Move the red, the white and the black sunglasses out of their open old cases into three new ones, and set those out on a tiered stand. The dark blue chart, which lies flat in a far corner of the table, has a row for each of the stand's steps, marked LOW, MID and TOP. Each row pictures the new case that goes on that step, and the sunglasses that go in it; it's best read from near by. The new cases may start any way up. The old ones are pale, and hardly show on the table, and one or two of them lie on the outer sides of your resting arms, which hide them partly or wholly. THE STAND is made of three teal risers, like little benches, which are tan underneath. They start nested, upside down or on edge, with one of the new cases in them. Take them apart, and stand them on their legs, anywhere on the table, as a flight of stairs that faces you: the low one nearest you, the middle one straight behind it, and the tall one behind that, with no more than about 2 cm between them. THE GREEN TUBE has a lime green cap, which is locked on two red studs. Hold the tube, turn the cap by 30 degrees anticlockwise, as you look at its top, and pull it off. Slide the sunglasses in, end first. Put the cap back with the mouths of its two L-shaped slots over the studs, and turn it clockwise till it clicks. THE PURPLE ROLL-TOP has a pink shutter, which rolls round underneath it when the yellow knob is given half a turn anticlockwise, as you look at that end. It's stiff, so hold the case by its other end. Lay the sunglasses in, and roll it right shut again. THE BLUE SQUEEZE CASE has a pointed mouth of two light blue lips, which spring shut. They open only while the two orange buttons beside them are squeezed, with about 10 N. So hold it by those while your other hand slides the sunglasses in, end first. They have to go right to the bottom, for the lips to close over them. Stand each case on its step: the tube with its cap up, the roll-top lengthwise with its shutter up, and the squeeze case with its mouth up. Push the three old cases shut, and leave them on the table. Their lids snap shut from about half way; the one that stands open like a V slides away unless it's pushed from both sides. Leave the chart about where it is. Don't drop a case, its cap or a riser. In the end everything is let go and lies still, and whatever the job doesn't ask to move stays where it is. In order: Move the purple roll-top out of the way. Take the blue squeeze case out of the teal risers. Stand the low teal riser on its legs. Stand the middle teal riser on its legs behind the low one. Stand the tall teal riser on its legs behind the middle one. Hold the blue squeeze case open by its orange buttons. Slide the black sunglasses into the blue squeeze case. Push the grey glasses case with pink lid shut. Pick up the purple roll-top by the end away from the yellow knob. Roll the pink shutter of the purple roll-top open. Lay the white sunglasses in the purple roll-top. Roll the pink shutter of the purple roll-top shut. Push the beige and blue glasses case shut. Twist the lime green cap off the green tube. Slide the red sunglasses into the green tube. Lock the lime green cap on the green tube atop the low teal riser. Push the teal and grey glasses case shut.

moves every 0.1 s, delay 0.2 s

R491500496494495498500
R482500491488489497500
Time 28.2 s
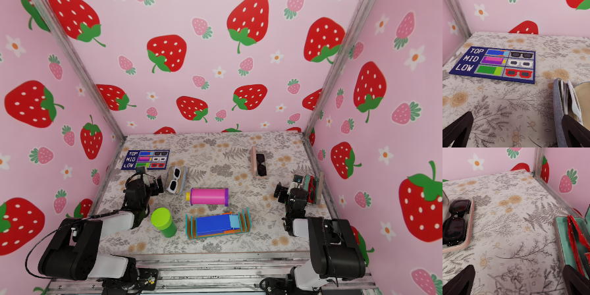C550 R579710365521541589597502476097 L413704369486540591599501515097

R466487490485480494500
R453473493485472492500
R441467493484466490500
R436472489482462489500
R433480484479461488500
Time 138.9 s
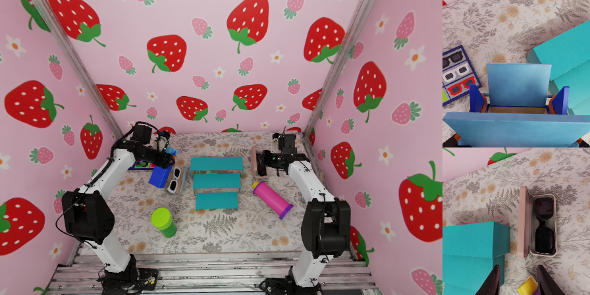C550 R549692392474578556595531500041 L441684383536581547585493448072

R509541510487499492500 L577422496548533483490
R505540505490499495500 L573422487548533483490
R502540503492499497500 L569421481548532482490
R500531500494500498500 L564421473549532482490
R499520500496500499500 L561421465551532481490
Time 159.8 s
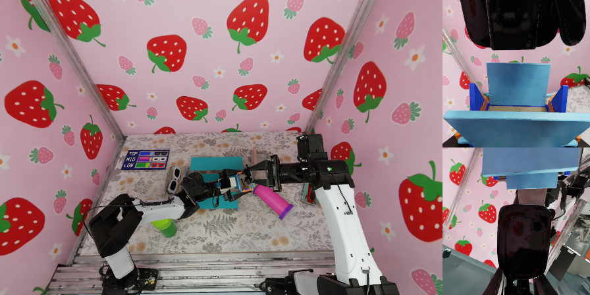C550 R519630329405530513502544410032 L524663342597489520523540411072

hold
hold
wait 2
R500502503501504499490
R499503507503508498490
R498506503504508497490
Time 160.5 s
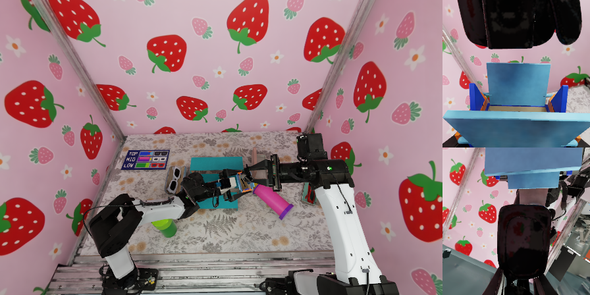C550 R519630329405530513501544410032 L524663342597489520523540411072

R498506499506508497490
R500508501505506498490
R502512505503505498490
R503515510501504499490
R503517511501503499490
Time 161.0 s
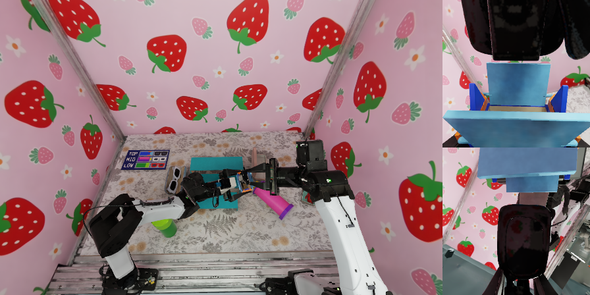C550 R518632328407530520497548412032 L524663342597489520523540411072

R504517511501503499490
R504517511502502499490
R504519512503502499490
R505521513503502499490
R506520513503502499490
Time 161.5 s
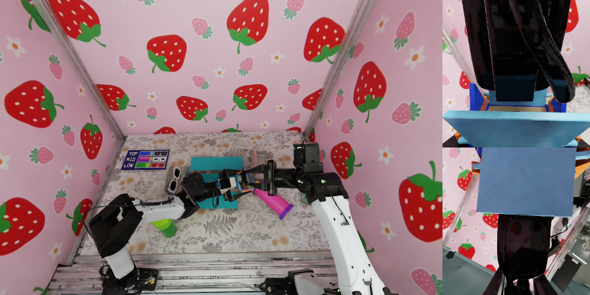C550 R517638331407531520497547412032 L524663342597489520523540411072

R505513511503502499490
R505512509
R504512507
R505515507500501499490
R504515507
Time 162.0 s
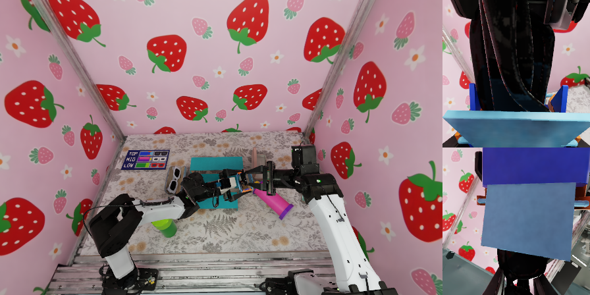C550 R518643334407531521496548412032 L524663342597489520523540411072

R505514507
R504515505499501499490
R504512504
R504509503
R504507503
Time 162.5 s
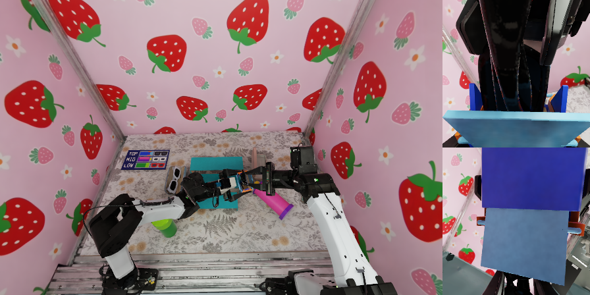C550 R518645335407532520497547412032 L524663342597489520523540411072

R504507503
R504507503
R503507502
R502505502
R501503501
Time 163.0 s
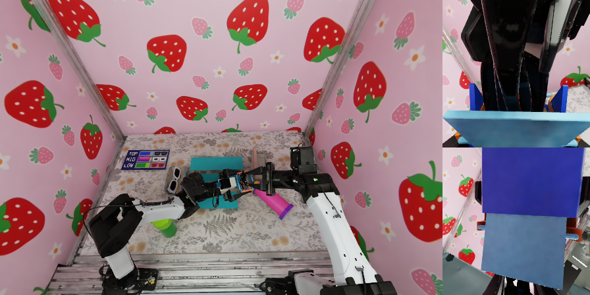C550 R519647335408532521496547412032 L524663342597489520523540411072

hold
hold
hold
hold
hold
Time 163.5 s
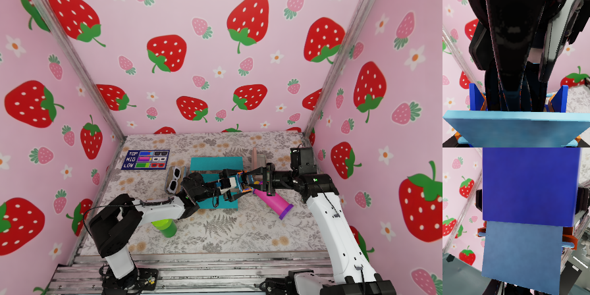C550 R519647336408532521496547412032 L524663342597489520523540411072

R500500500500500500540
R500500500500500500540
R500500500500500500540
R500500500500500500527
R500500499500500500520
R500500499500500500508
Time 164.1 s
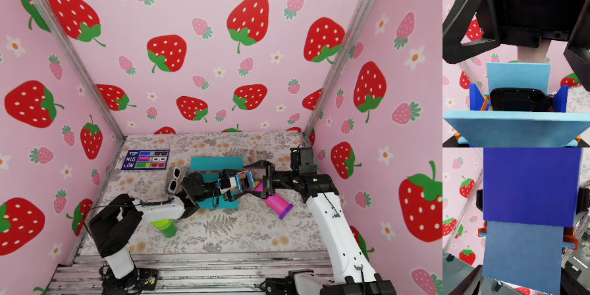C550 R519647336408532521496547412089 L524663342597489520522540411072

hold
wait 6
R507498495499499500500
R513497490
R518494487498498500500 L496495509497494499490
R518490486499497501500 L493491518495488499490
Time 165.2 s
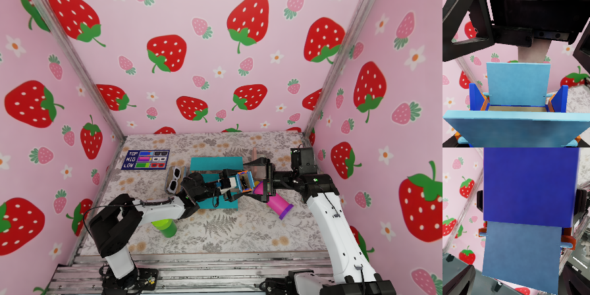C550 R522648335408533522495547412096 L524663342597490520523540411072

R520487488502496500500 L485487531492480497490
R522490491503496499500 L479484540490473496490
R519494498508495498500 L473481545490469495490
R514498503512494497500 L470477546490467493490
R508505514520491493500 L466476548490464492490
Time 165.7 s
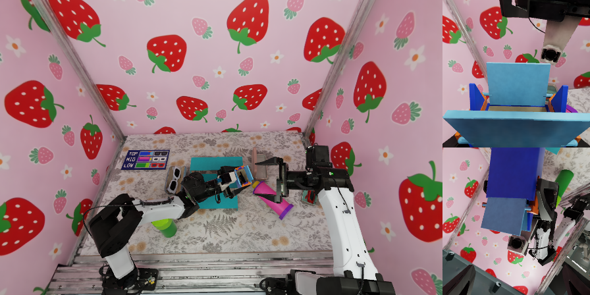C550 R531644335409533524497553415096 L521664351591492540541533415072

R506510525528489489500 L463477551489462491490
R506515534535487486500 L460478555488459491490
R506519540539486484500 L457478557488456490490
R506521543542486482460 L456483558488455490490
R505521545543485481460 L456493558487454491490
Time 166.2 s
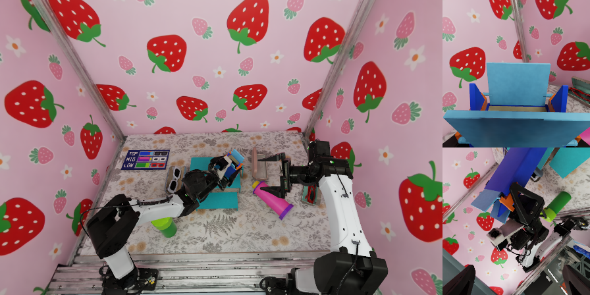C550 R534650345409535524515578439086 L509660371560494580579518442072

R504522545543485480460 L459508557486456493490
R502522546543484480460 L460519554484458494490
R500524546542484480460 L466523546486464494490
R500525546542483480473 L471521539489469494490
R500526546542483479490 L479522527492478496490
